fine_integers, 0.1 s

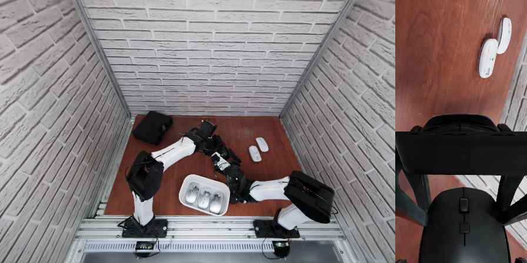R 320 -76 148, 97 13 -19, 23 -68 70, 81. L 358 -50 165, 29 -62 -72, 23 -69 69, 59. Camera -111 83 882, 63 -2 -78, 0 -100 2
32012,-7638,14847,19284,9548,16764,8136,35763,-5047,16464,23585,4201,2497,5854

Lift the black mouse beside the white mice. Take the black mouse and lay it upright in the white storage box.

30254,-8345,15030,19286,9532,16754,8118,38359,-4728,16040,23586,4201,2495,4502
